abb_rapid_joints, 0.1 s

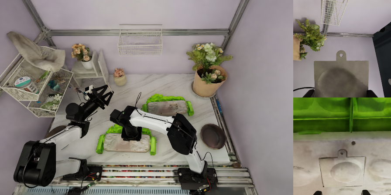R joints 62 117 97 -72 -3 63, 163 40 87, -8 -2 -100, -2 -100 2, 42. L joints -7 72 27 65 38 -107, 336 161 309, 67 -69 27, -10 27 96, 53. Camera -139 -46 894, 59 2 -81, 2 -100 -1
T_ROB_R: MoveAbsJ [62.3,117.2,97.3,-72.4,-3.0,63.5], vmax, fine, tool0;
T_ROB_R: g_MoveTo 42.4;
T_ROB_L: MoveAbsJ [-7.2,72.2,27.0,65.0,37.7,-107.3], vmax, fine, tool0;
T_ROB_L: g_MoveTo 53.3;

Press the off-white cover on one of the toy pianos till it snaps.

T_ROB_R: MoveAbsJ [62.0,116.5,97.5,-72.7,-2.9,63.4], vmax, fine, tool0;
T_ROB_R: g_MoveTo 43.5;
T_ROB_L: g_MoveTo 37.8;
